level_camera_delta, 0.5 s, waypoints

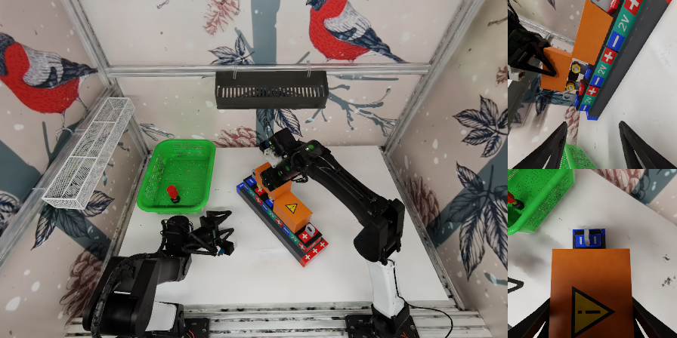R 67 689 532, -28 88 38, 80 0 60, 72. L -83 770 408, 77 23 59, 6 90 -42, 66. Camera 887, 0 77 64, 100 0 0

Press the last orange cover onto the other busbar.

R491494499503498502459 L500500500500500500499
